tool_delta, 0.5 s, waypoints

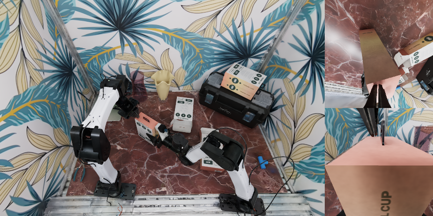R -62 767 434, -81 2 59, 59 1 81, 56. L -134 675 469, 37 93 4, 58 -27 77, 2. Camera 883, 0 79 61, 100 0 0

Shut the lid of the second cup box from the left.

R511530503500496531499 L513488454500517547499
